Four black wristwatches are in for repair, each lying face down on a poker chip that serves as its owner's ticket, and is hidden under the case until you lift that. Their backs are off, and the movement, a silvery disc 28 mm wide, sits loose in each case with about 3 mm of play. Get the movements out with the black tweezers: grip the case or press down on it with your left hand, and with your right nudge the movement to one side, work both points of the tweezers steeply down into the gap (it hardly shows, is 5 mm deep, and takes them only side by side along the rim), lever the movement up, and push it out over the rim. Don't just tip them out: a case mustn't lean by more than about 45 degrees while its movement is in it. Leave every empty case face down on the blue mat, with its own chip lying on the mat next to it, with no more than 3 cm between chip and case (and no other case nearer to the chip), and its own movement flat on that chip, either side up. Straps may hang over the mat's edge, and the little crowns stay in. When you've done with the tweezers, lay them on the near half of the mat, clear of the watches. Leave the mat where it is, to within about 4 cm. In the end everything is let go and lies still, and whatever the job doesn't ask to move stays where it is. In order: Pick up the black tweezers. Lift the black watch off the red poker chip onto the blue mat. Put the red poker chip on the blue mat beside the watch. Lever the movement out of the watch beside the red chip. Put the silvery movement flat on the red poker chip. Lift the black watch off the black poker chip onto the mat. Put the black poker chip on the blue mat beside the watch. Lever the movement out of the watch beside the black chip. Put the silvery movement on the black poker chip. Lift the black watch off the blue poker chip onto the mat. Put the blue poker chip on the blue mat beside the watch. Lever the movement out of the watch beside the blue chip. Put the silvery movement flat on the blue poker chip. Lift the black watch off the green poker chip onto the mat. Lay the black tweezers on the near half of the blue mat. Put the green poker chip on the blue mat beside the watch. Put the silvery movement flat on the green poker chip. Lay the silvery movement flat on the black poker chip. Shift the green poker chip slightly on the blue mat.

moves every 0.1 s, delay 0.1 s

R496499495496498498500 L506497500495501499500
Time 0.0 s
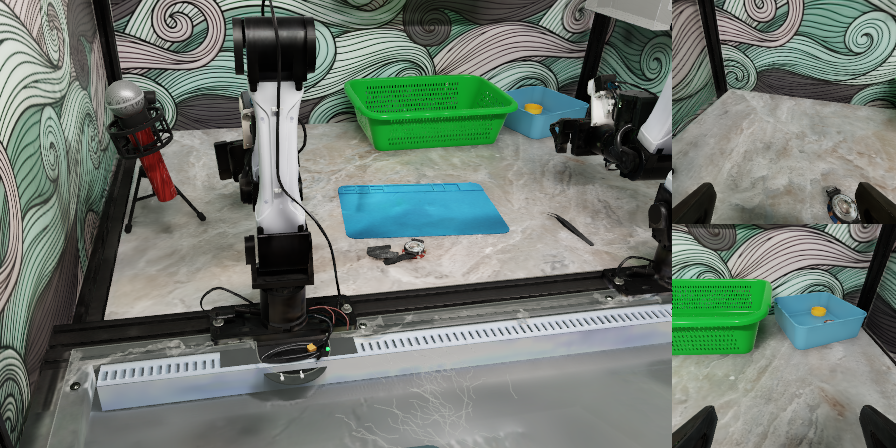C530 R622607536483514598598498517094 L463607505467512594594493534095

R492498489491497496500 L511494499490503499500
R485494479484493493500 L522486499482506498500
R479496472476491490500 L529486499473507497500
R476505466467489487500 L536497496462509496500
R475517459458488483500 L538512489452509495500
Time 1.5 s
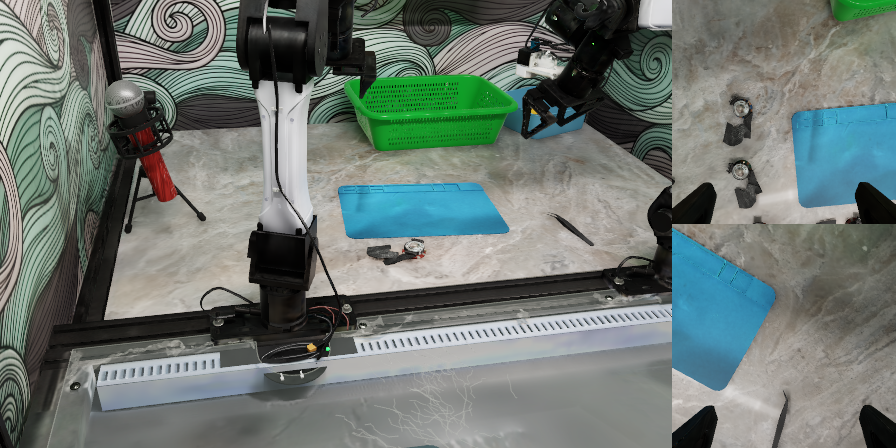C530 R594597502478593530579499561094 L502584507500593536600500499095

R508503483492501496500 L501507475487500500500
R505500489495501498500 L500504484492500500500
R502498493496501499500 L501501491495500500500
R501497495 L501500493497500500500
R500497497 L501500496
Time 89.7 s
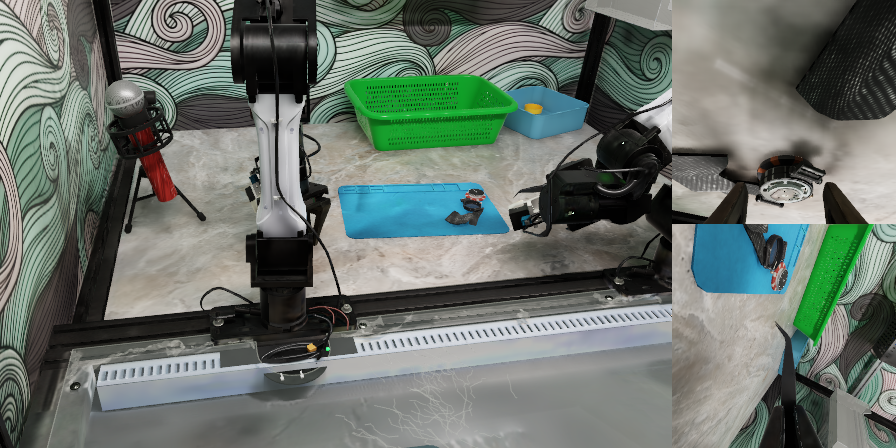C530 R593613479484536592463412529008 L489633458514598484572501569052

hold
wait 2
L500500500500500499495
L500500500500500499495
L500500500500500500492
L500499500500500500492
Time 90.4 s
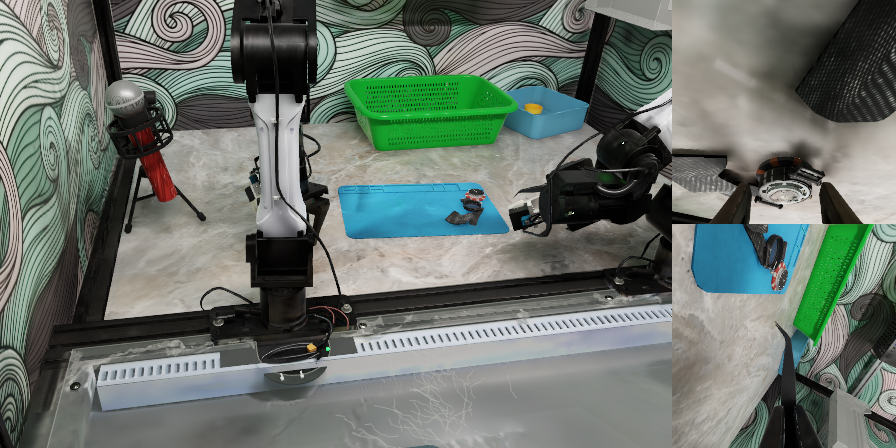C530 R593613479484536592463412529008 L489633458514598484572501570045

L500499500500500500492
L500499500500500500492
L500499500500500500492
L500499500500500500492
L500499500500500500495
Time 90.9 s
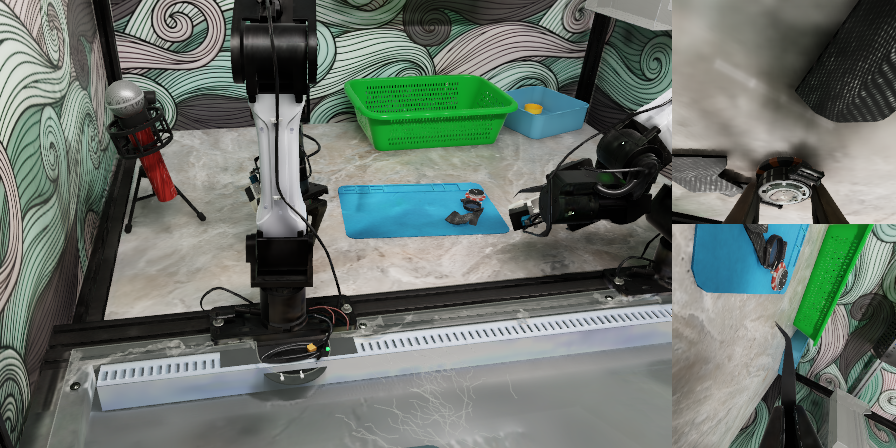C530 R593613479484536592463412529008 L489633458514598484572501570036

L500500500500500500495
L500500500500500500506
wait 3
L500497500
L500495500
L500488500
L500482500
L501472502
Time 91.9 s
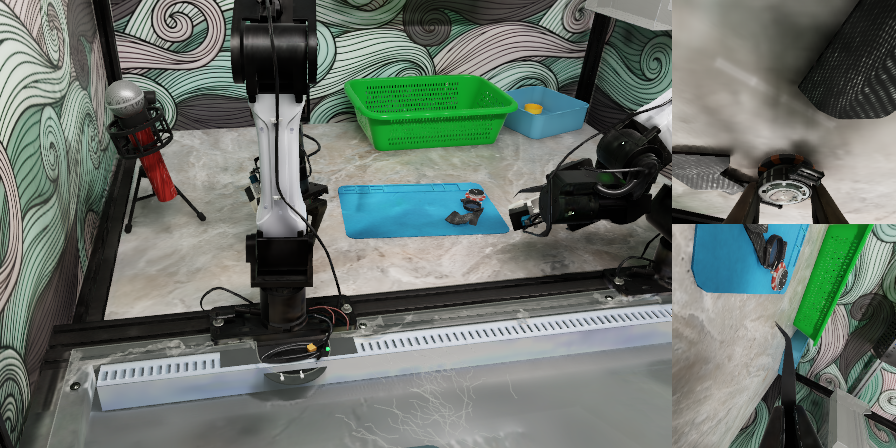C530 R593613479484536592463412529008 L489632458514598483572502570036

L503467503
L513456509500501500500
L524448514
L541458526499502500500
L553473533497500499500
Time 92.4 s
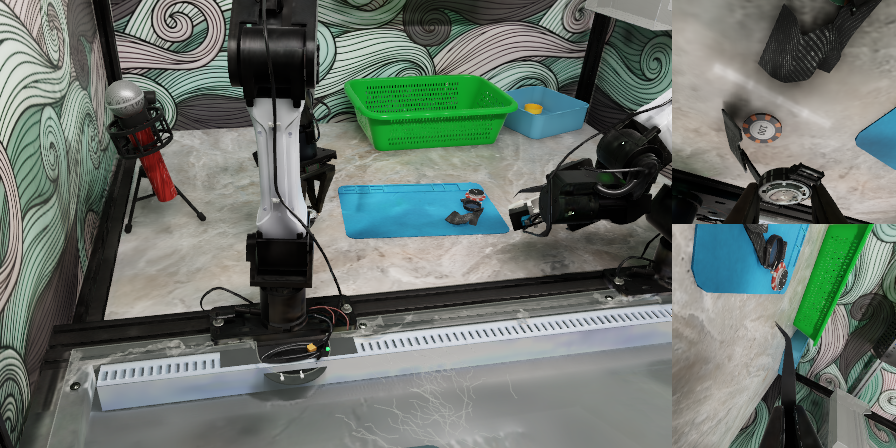C530 R593613479484536592463412529008 L495615466513599489575498567036

L560492536494499500500
L561498540495497500500
L561498545498496500500
L561497547499496500500
L561497547499497500500
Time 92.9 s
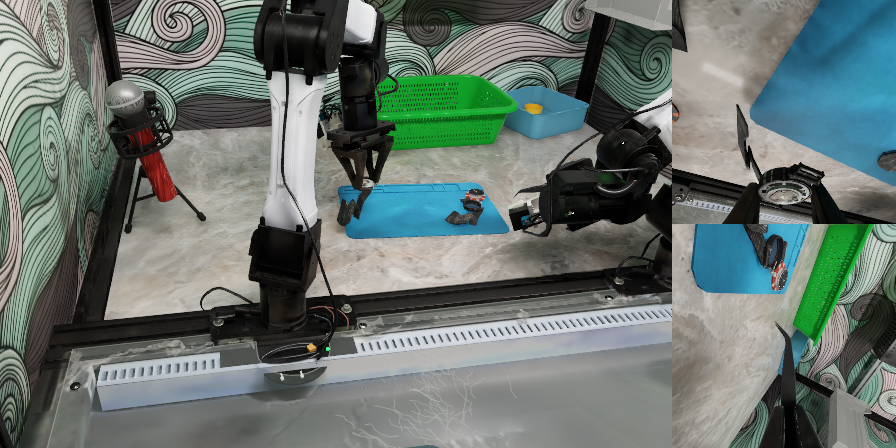C530 R593613479484536592463412529008 L521614485512598485577500563036

L561499545498497500500
R492501502499500499493 L557507541497498500500
R483502505498500498493 L554515537497499501500
R466502509496500496493 L533532520496499502500
R450502511494499495493 L515544505496499502500
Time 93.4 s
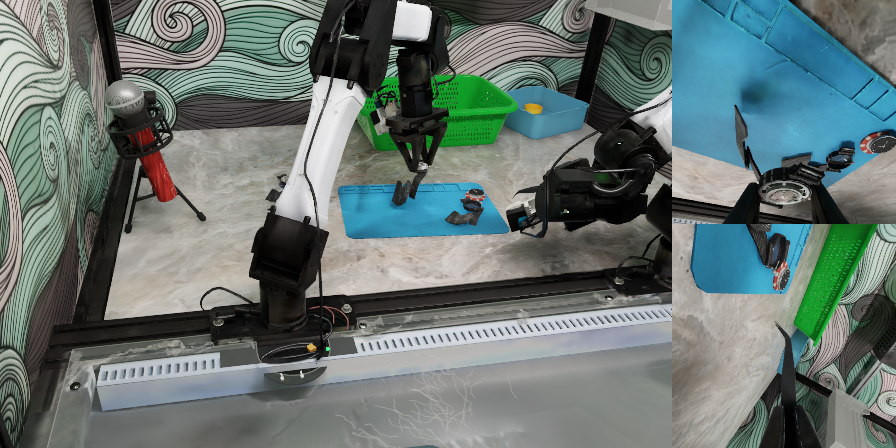C530 R591614481487538592460413530008 L546618505513598486578498562036

R435502513493498495493 L501540495496498502500
R429503514492496495493 L500533499
R435503513492496495493 L503523505
R444503511493496496493 L503519505
R465502506495496497493 L503514505
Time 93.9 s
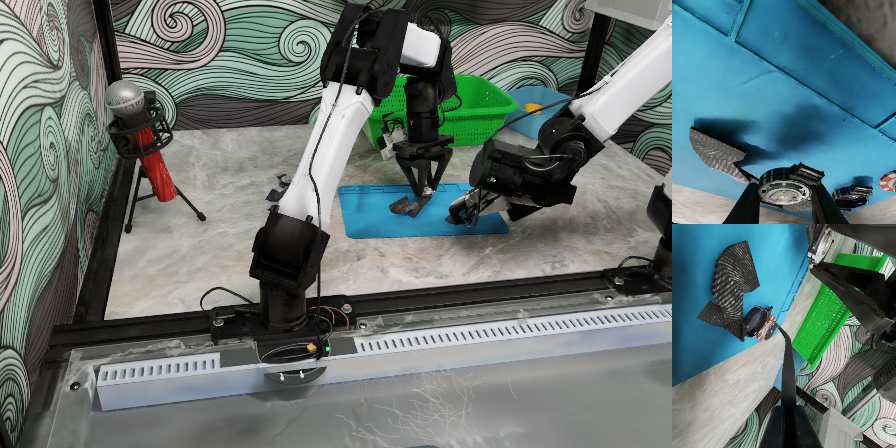C530 R568615487491546589454419537008 L546629502512598483578502563036

R482503502497497498493 L502511503
R493503500498497499493 L501509502
R495502500 L500508501
R495502500 L500508500
R496502500 L500508500
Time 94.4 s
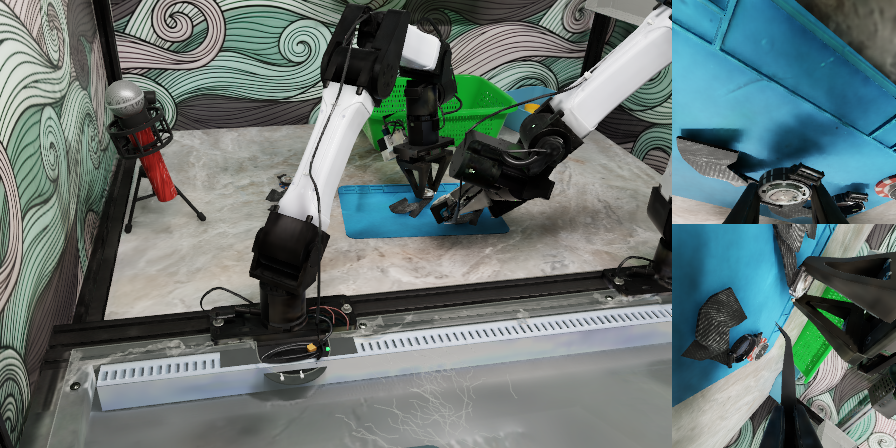C530 R565616487490547588451421537008 L546630503512598484578501563036

R497502500 L500507499
R498501500 L500505499
L500502499
hold
hold
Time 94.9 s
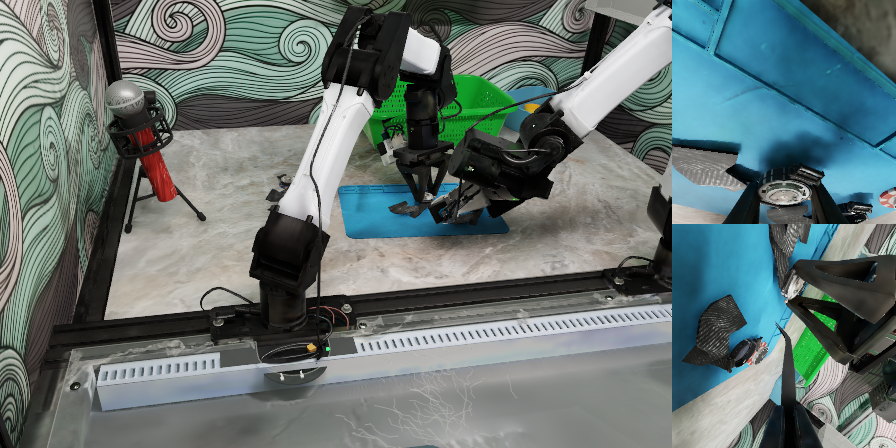C530 R564616487489548587451421538008 L546632503512598483577502563036

hold
L499501500
L500505500
L500507500
L500509501
L500509501
L501508501
L501508501
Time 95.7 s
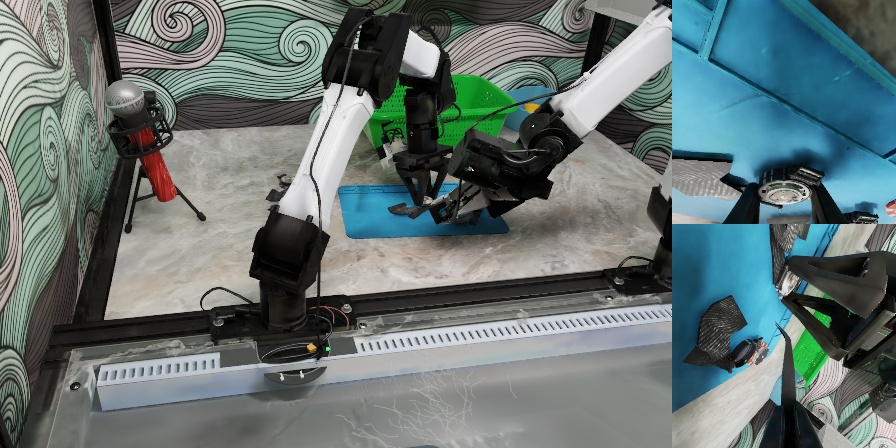C530 R564616487489548587451421538008 L546634503512598483577502563036

L501508501
L500508501
L500508501
L500508500
L500508500
L500508500
L500508500
L500508500
L500508500
L500508500
L500508500
L500508500
L500508500
L500508500
L500508500
R495501504 L500508500
R490501509 L500508500
R484501513 L500507500
R479499513 L500508500
R479499510 L500507500
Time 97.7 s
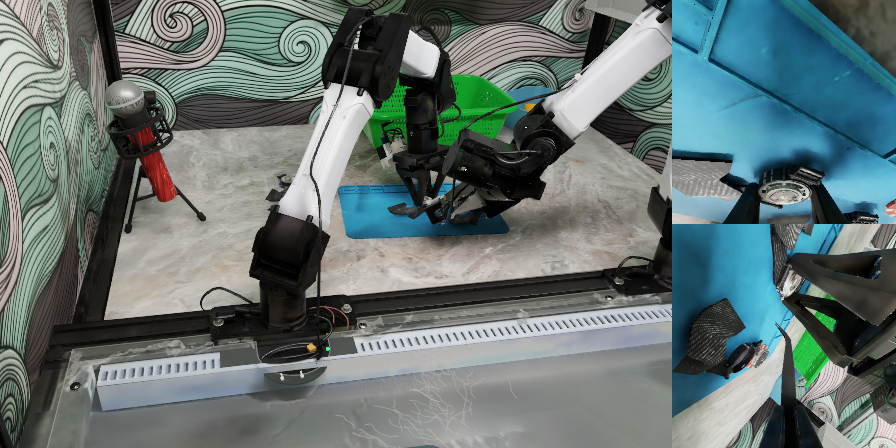C530 R562617491492548587451422538008 L546634503512598483577502563036

R481500507 L500507500
R484500505 L500508500
R485500505 L500508500
R487501504 L500507500
R489502502 L500507500
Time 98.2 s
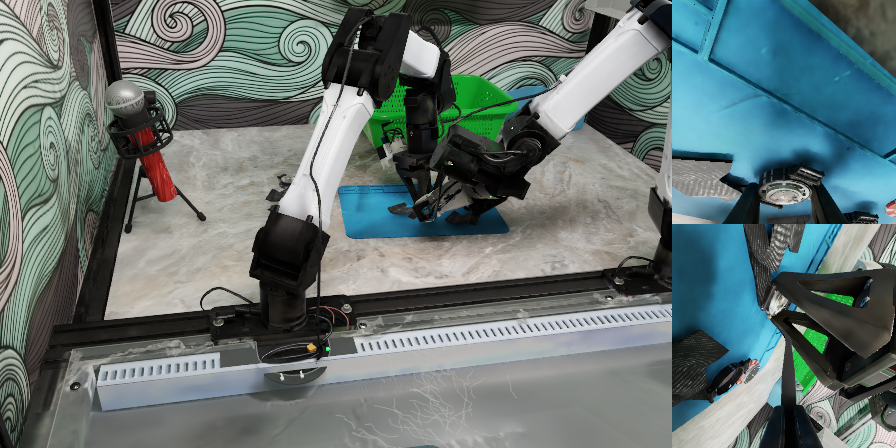C530 R558618494492548587451422538008 L546634503512598483577502563036

R492503500 L500507500
R494502499 L500507500
R495501499 L500507500
R496500499 L500507500
R496501498 L500507500
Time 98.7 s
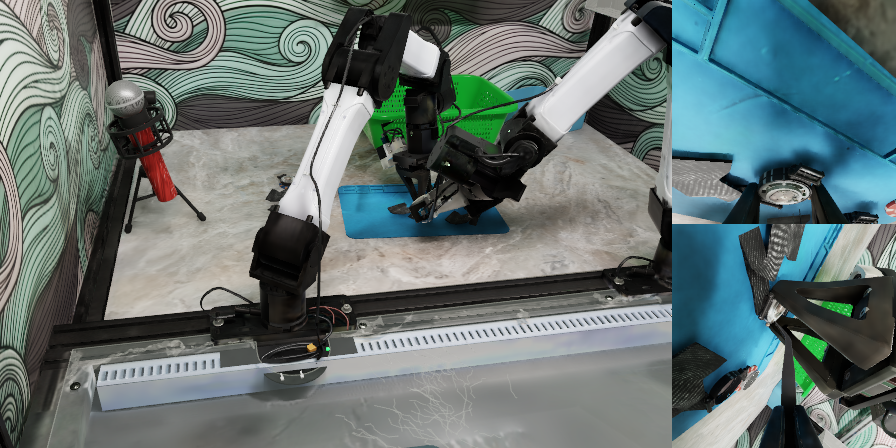C530 R557619494491548587451421538008 L546634503512598483577502563036

R497501498 L500507500
R497501498 L500507500
R497501499 L500507500
R498501499 L500506500
L501506500
L501506500
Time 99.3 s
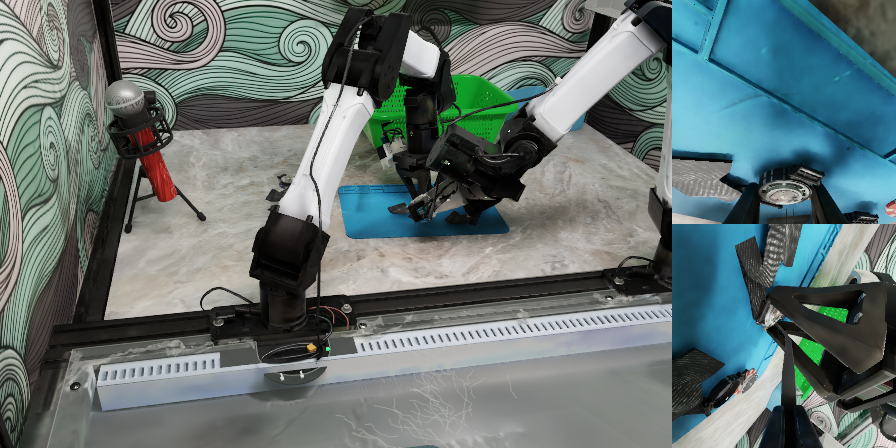C530 R556619494489548587452421538008 L546634503512598483577502563036

L500506501
R502501500 L500506501
R502501500 L500506501
L501507501
L501507501
L501507501
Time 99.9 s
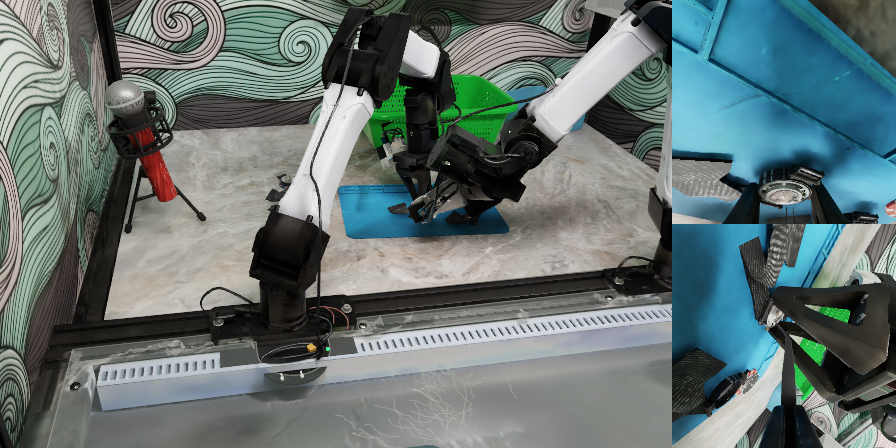C530 R557620494490548587451422538008 L546634503512598483577502563036

L500507501
L500507501
R501500499 L501507501
L501507501
R501500498 L500507501
L500507501
R502501498 L501508501
R502501498 L501508501
R503502497 L501508501
R502501497 L500508500
R502502496 L500508501
R501501497 L500508500
R501501497 L500508500
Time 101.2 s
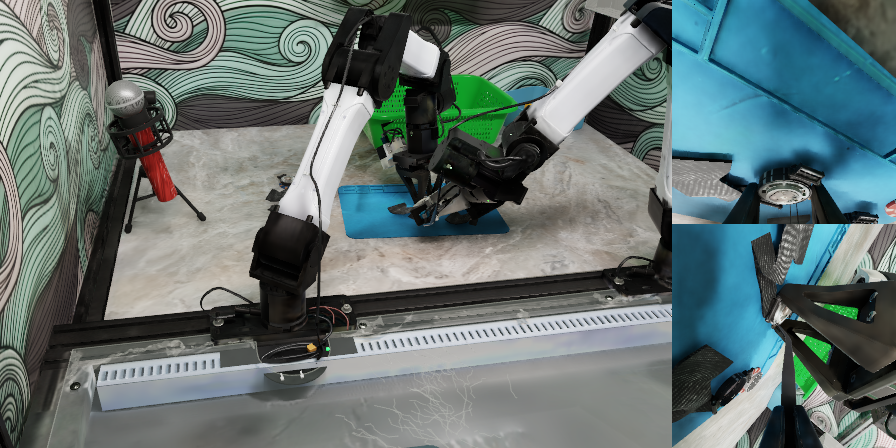C530 R557620493490548587451422538008 L546634503512598483577502563036

R501501498 L500508500
R501501498 L500507500
R501501498 L500507500
L500507500
L500507500
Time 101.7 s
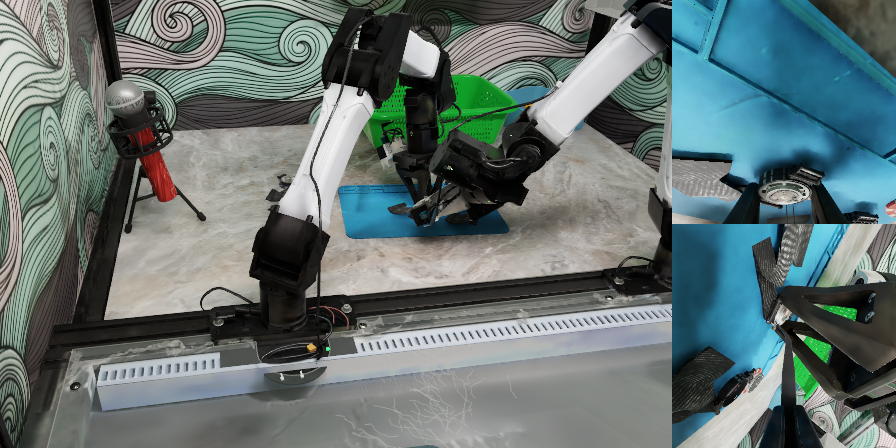C530 R557620493489548587452421538008 L546634503512598483577502563036

L501507500
L501507500
L500507501
R501501501 L500507501
R501502501 L500507501
R501502501 L501507501
R501502501 L501507501
R501503501 L501507501
R501503501 L501507501
R500503502 L501507501
R500503502 L500507501
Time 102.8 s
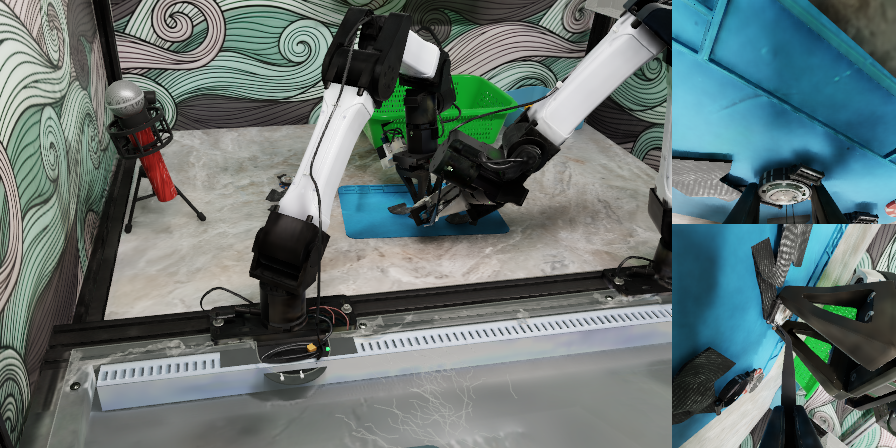C530 R557621493489548587453421538008 L546634503512598483577502564036

R499503502 L500507501
R499503502 L500507501
R498503502 L501507501
R498502502 L500507501
R498502502 L501507501
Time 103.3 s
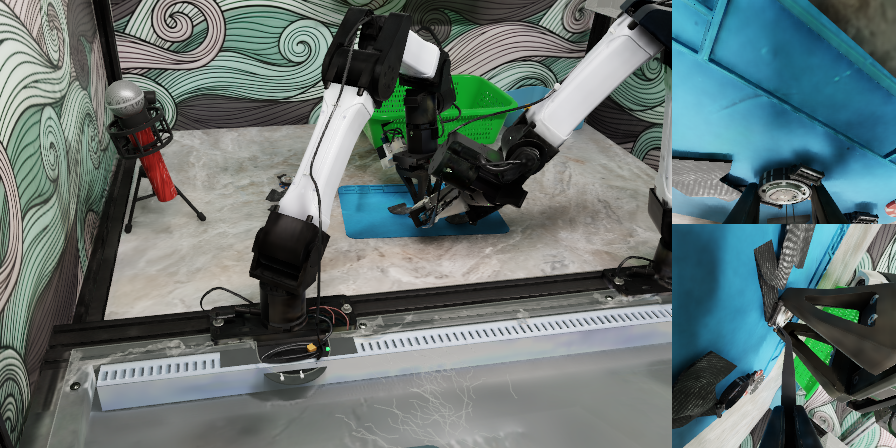C530 R557621493489548587452420538008 L546634503512598483577502564036

R498501502 L501507501
R498501501 L501507501
R498501501 L500507501
L500507501
L500507501
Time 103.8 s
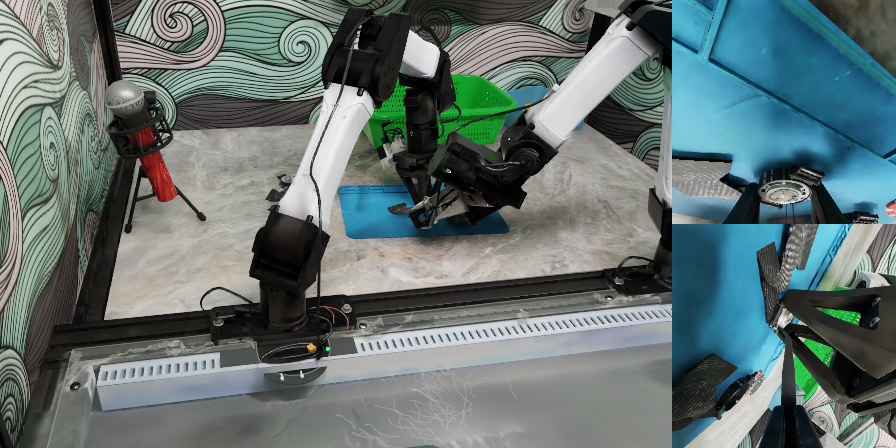C530 R557622493489548587451421537008 L546634503512598483577502564036

L501507501
L501507501
R500502499502500504493 L501508501
R502504498505500507493 L501508501
R503506497507501511493 L500508501
R504507496509501512493 L500508501
R504507497509501512493 L500508500
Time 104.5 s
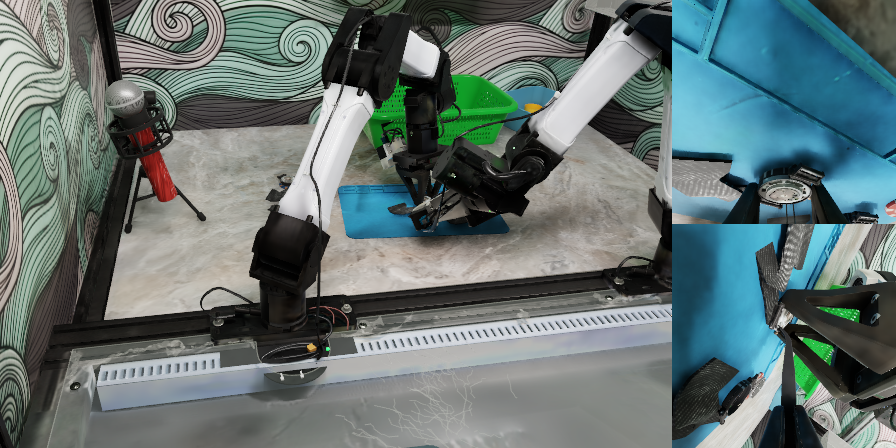C530 R558623492486542590457416533008 L546634503512598483577502564036

R503506497508500512493 L500508500
R502506497508500511493 L500507500
R502506498508499510493 L500507500
R500503499505499508493 L500507500
R499501500503499505493 L500507500
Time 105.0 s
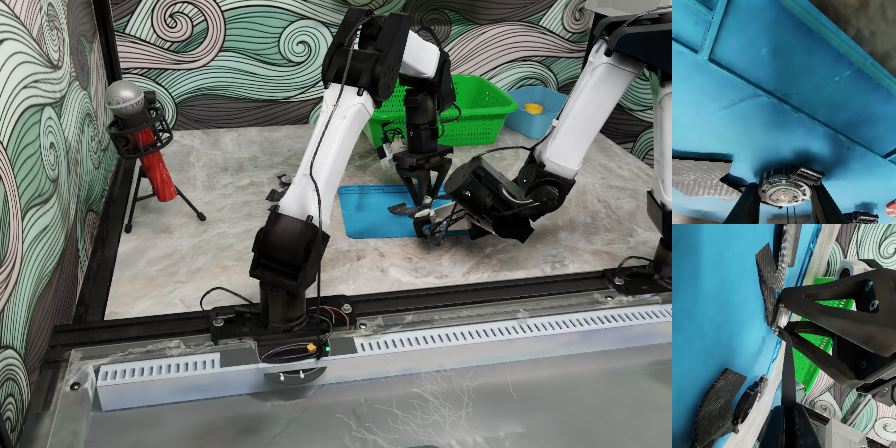C530 R559625492482530594468408523008 L546634503512598483577502564036

R498499501 L501507500
R497499502 L501507501
R497498502 L500507501
R497498502 L500507501
R496498503 L501507501
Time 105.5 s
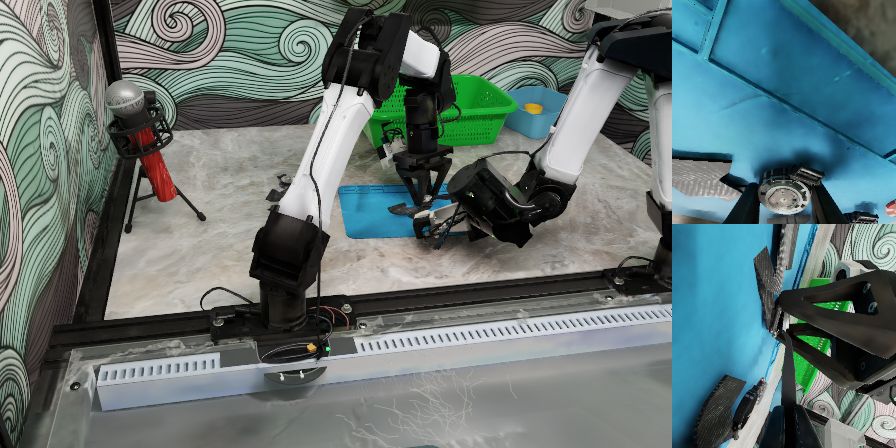C530 R558625492482529594468408522008 L546634503512598483577502564036

R496498503500500503493 L501507501
R496498503499500503493 L501507501
R496497502 L500507501
R497498501 L500507501
R498498501 L500506501
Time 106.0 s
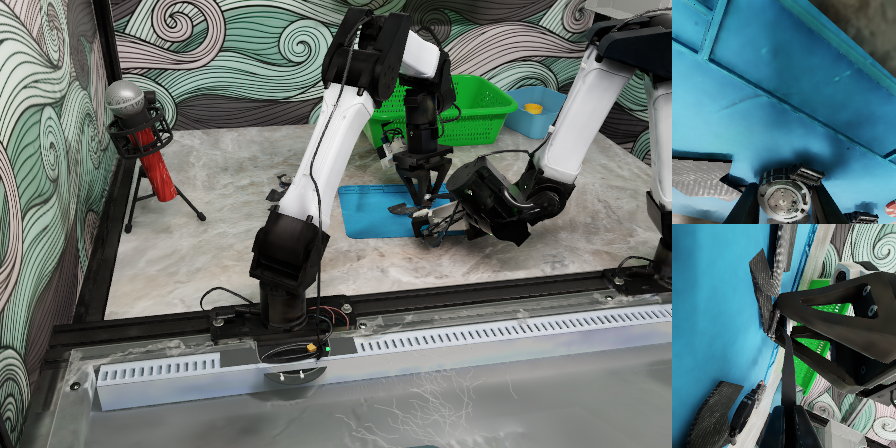C530 R558625493481530594468408523008 L546634503512598483577502564036

R498498500 L501506501
R498498500 L501506501
R498498500 L501506501
R498498500 L500506501
R498498500 L500506501
R498498500 L501506501
R498498500 L501507501
R499498500 L501507501
R499498500 L501507501
R499498500 L500507501
R499498500 L500507501
R499498500 L500507501
R499498500 L501507501
R499498500 L501507501
R499498500 L501507501
R499498500 L501507501
R499498500 L501507501
R499498500 L500507501
L500507501
L500507501
L501507501
R499498500 L501507501
R498498501 L501507501
R498498502 L500507501
R498498503 L501507501
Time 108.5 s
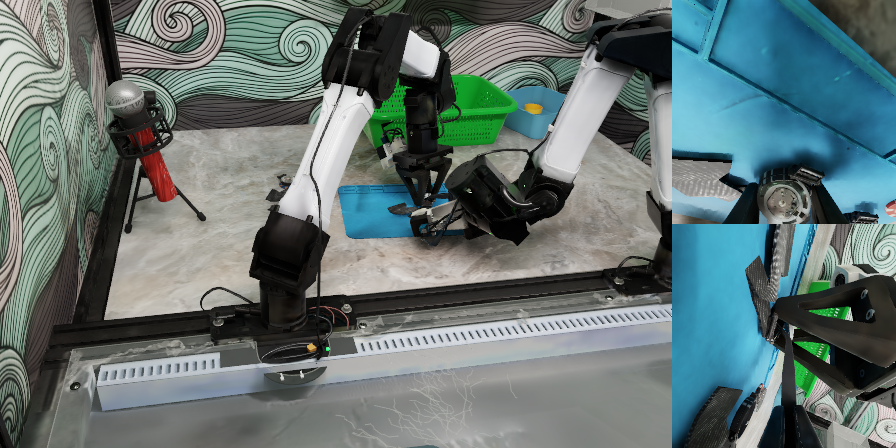C530 R556625493480530593469408524008 L546634503512598483577502564036

R499499503 L501507501
R499499504 L501507501
R500499503 L500507501
R501500502 L500507501
R502501501502501497493 L500507501
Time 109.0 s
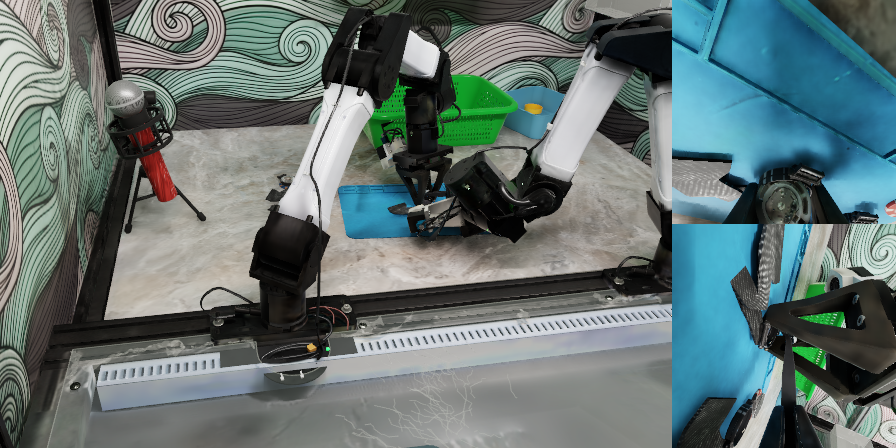C530 R555625494480530593472407524008 L546634503512598483577502564036

R502501501502501497493 L501507501
R502501501502501497493 L501507501
R503501501502501497493 L501507501
R503502501502501498493 L501507501
R503502501 L500507501
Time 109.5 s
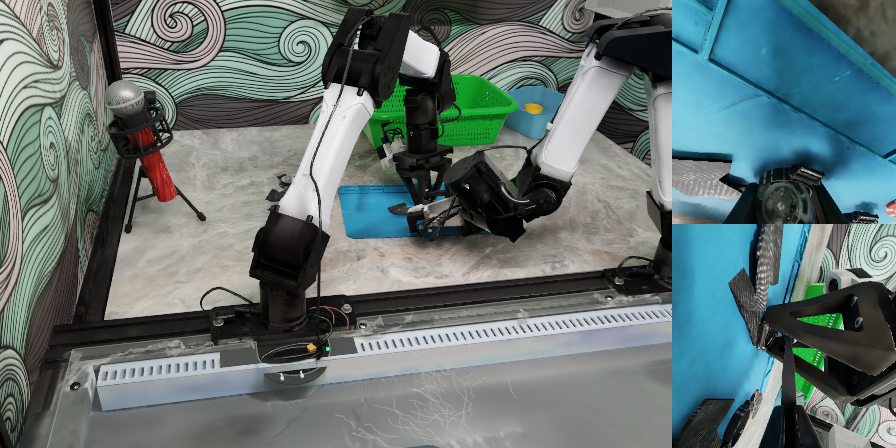C530 R555624494480530593471407523008 L546634503512598483577502564036

R503502501 L500507501
R503502501 L500508501
R503501500 L501508501
R502502500 L501507501
R502502500 L500507500
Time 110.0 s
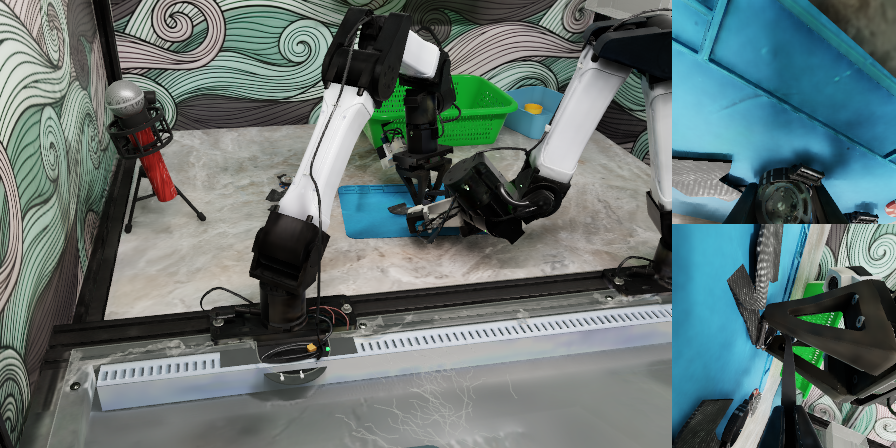C530 R555624494481529594470407522008 L546634503512598483577502564036

R502502500 L500508501
R502502500 L500508501
R502501500 L501508501
R502501500 L500508500
R501501500 L500508500
L500508500
L500508500
L500507500
R499501500 L500507500
R499501501 L500507500
R498501501 L500507500
R497501502 L501507500
R497500502 L501507500
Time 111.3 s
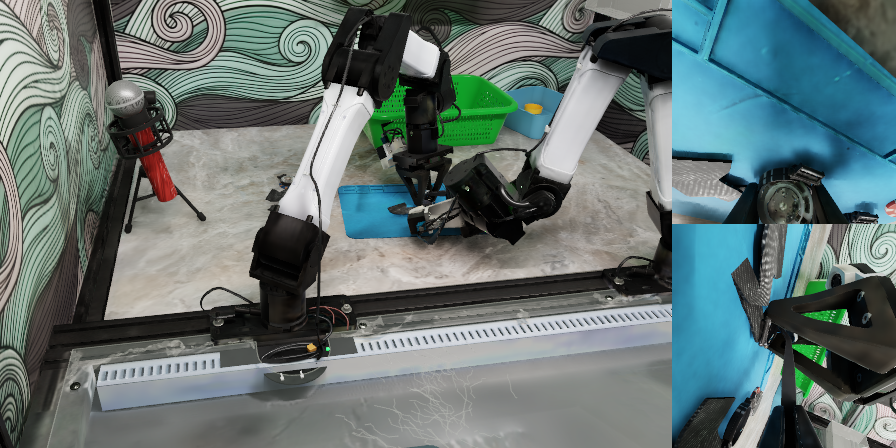C530 R556625494481529594469407522008 L546634503512598483577502564036

R495499501 L500507501
R495498501 L500507501
R494497501 L500507501
R493496501 L501507501
R493495501 L501507501
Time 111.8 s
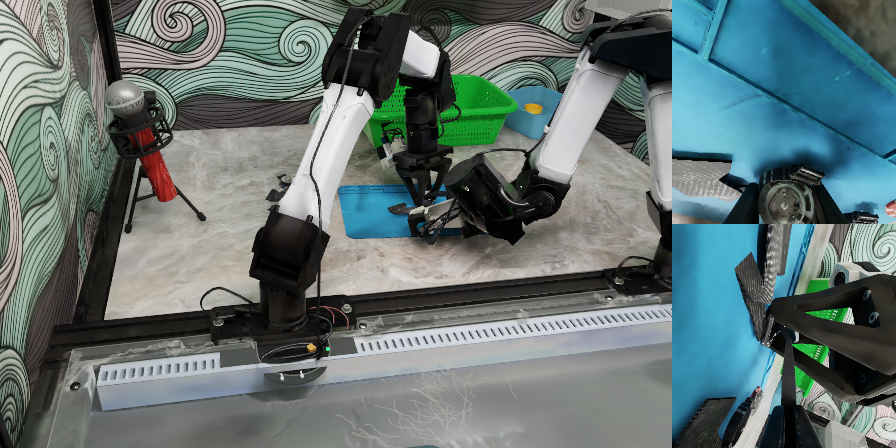C530 R557625495482529594469408522008 L546634503512598483577502564036

R492495501 L501507501
R491494501 L501507501
R490492501 L500508501
R490491501 L500508501
R490491502 L500508501
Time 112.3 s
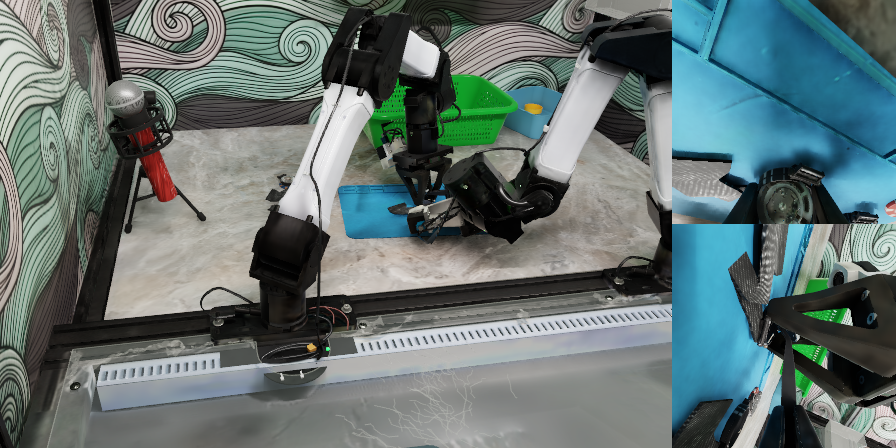C530 R556625495482529594469408522008 L546634503512598483577502564036

R491491502 L501508500
R491491501 L501508500
R491491500 L500508500
R492492500 L500508500
R492492500 L500508500
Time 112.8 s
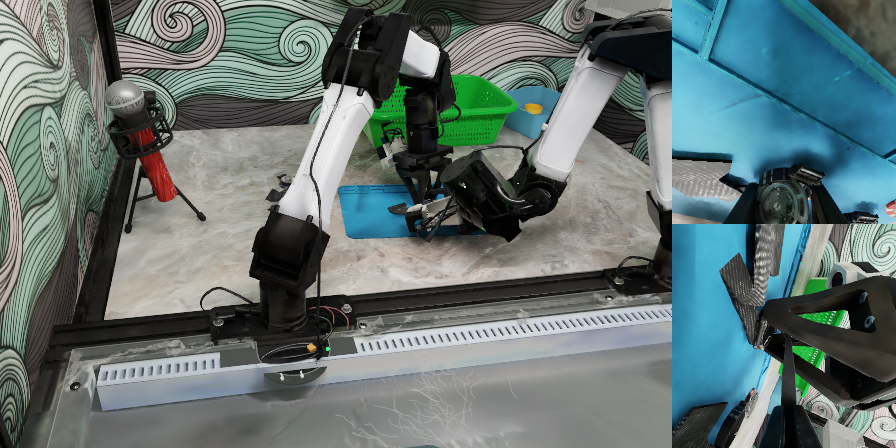C530 R556624496483529594468408522008 L546634503512598483577502564036

R492492500499499502493 L500507500
R492492499499499503493 L500507500
R492492499499499503493 L500507500
R495493499499499503493 L500508501
R497497499 L500508501
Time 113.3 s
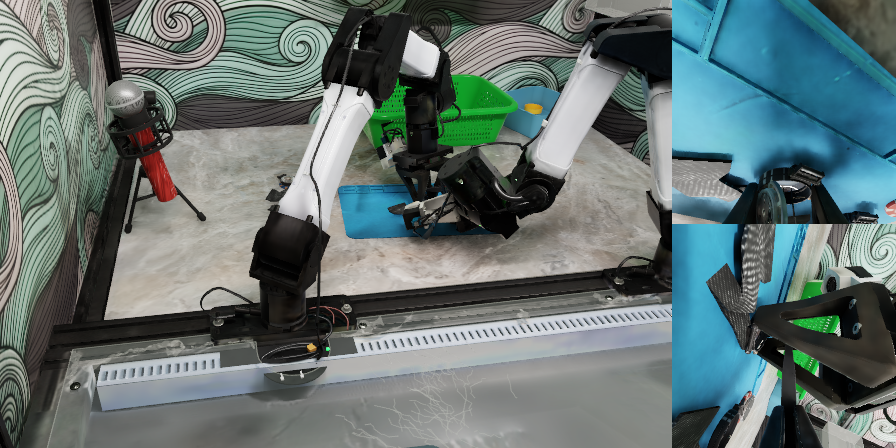C530 R554622496482529594469408523008 L546634503512598483577502564036

L500508501
L501508500
L500508500
L500508500
L500508500
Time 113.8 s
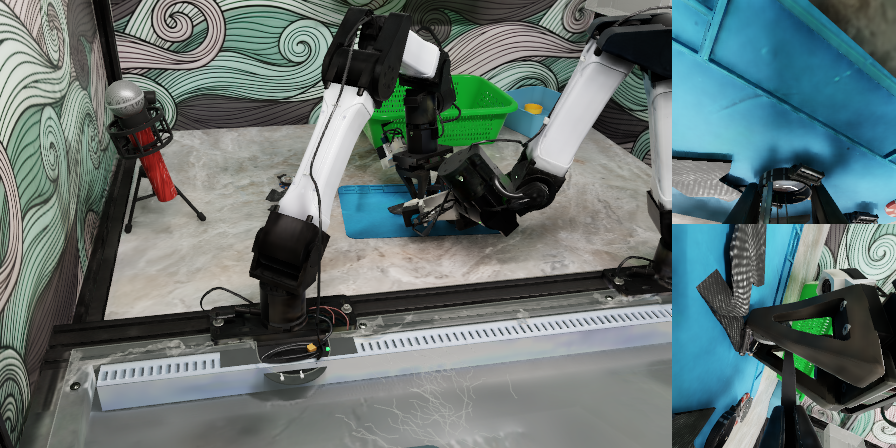C530 R554622496481530594469408523008 L546634503512598483577502564036

R509496494 L500508500
R518493487 L500508500
R536489473499500498493 L500508500
R552490462498501495493 L500508500
R558492462497502491493 L500497500
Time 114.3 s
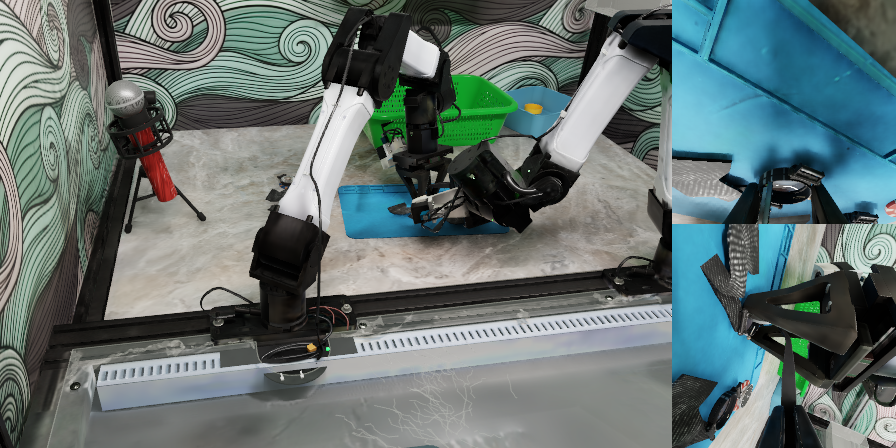C530 R559618488477531592472407525008 L546634503512598483577502564036

R560496467496504487493 L500485500
R550503483498505486493 L501470501
R536505495500505487493 L501456501
R523503502502505491493 L493461491497501502500
R513500503503503495493 L484474476492501506500
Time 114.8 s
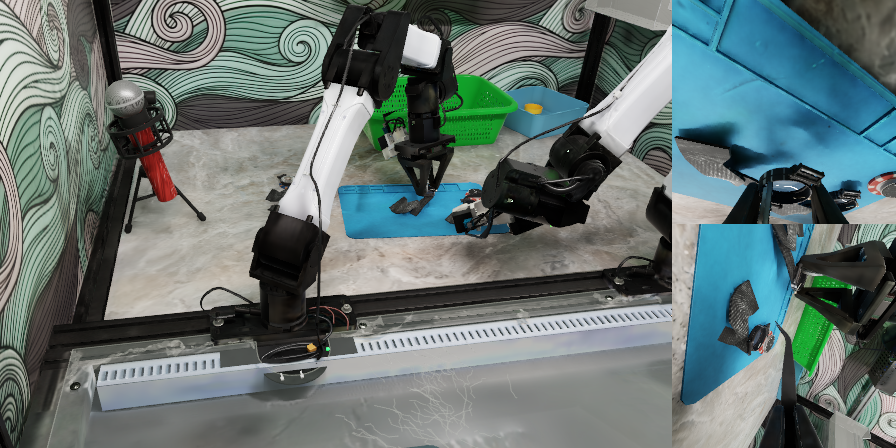C530 R572617479481539590465412531008 L547626504513598484577500564036

R508498502503502497493 L477484464488501509500
R506498502503501497493 L474484461488501509500
R504498502503501497493 L474480462489501509500
R503498502503500498493 L474477464491501509500
R501499501 L474476465491501509500
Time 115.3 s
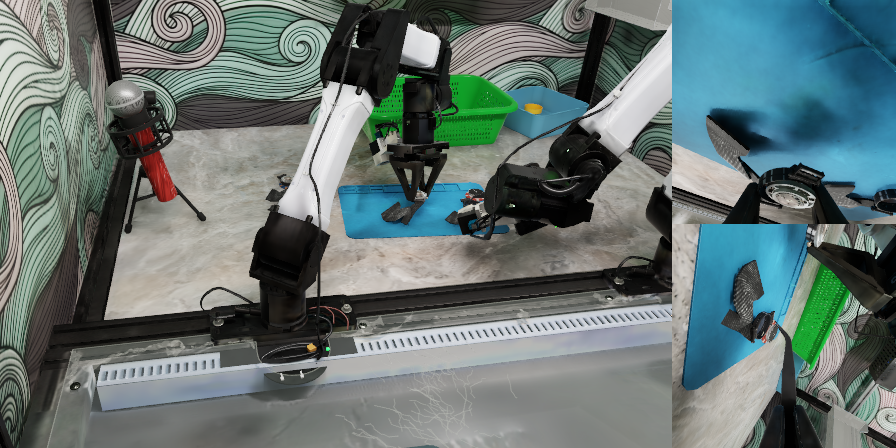C530 R574616480484538591463412530008 L539626492502595468576519562036

L473478464491501509500
L473480463490501510500
L473480463490501510500
L473480463490501510500
R501502500 L472480463490501510500
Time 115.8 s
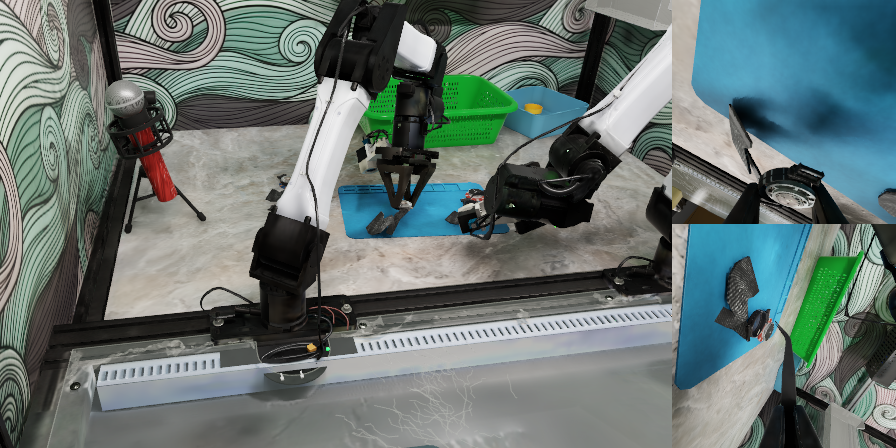C530 R574616480484536592464411529008 L531625479492589455574536558036

R501502500 L479480473493501508500
R502502500 L486481483496501506500
R502502500 L492482492499500503500
L493483493
L500483503505500498500
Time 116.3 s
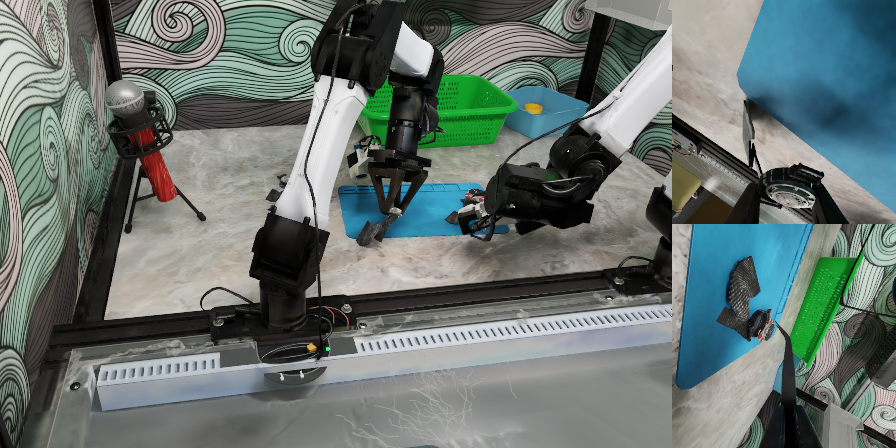C530 R574616480484536592462412528008 L527624474488586450572542555036

L507483513510500493500
L513485523515500489500
L519490531519501486500
L524492537521501484500
L526492540522501483500
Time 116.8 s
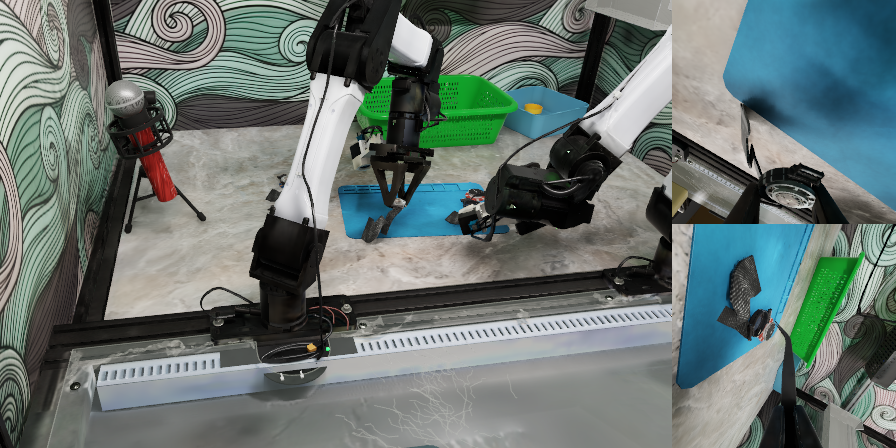C530 R574616480484536592462412528008 L531622480495592462575529560036

L527492542522501482500
L527491543523501481500
L527491543523501481500
L527491542523501481500
L528491542523501481500
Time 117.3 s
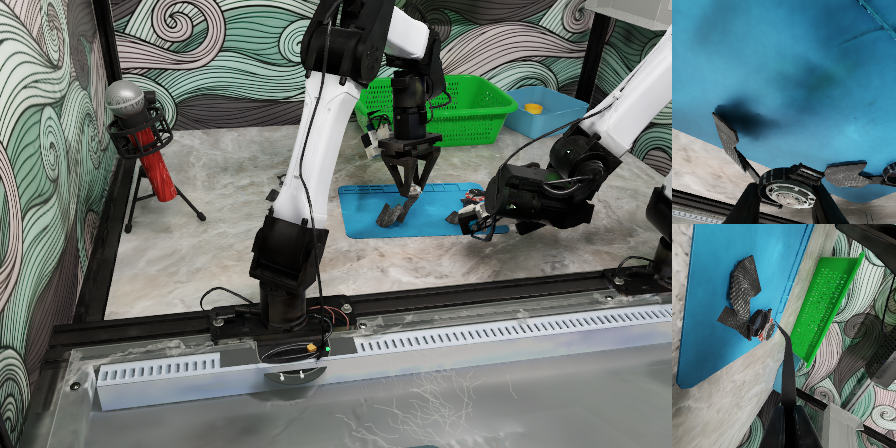C530 R574616480484536592462412528008 L539622492512598484577501564036

L528490543524501480500
L522489535520502484500
L516487527515502488500
L512486520511502492500
L508486515508502494500
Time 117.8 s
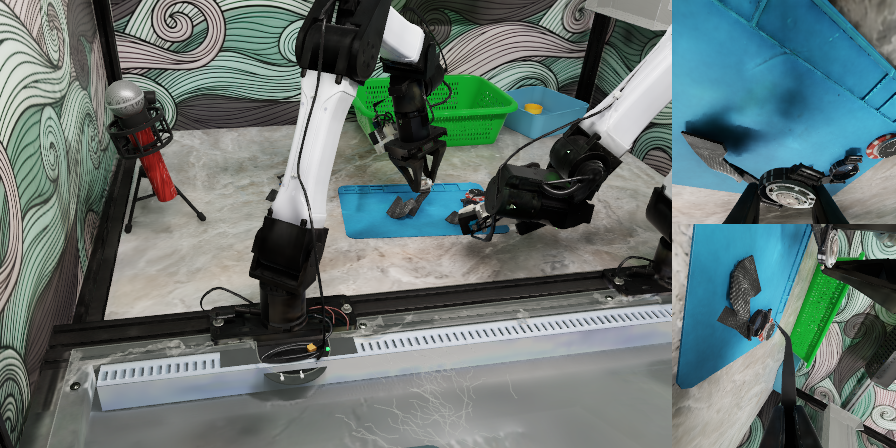C530 R574616480484536592462412528008 L544623499524597498576482563036

L506488512504502498500
L506489511500502500500
L506493511494501505500
L504504507487501510500
L500517499483501513500
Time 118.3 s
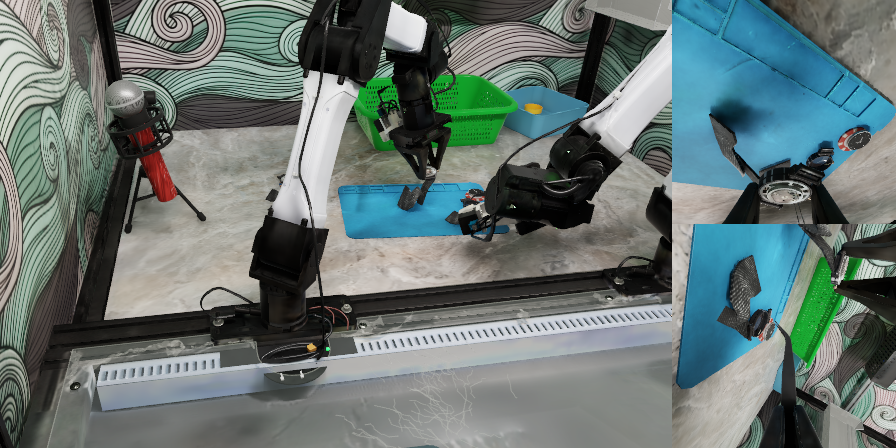C530 R574616480484536592462412528008 L547619505525597498576482563036

L495522492482501514500
R491500507497500497493 L493521488487501511500
R483499513494501494493 L495518489492501508500
R472498521491500490493 L496512491495501505500
R461496523489499488493 L498510494497501504500
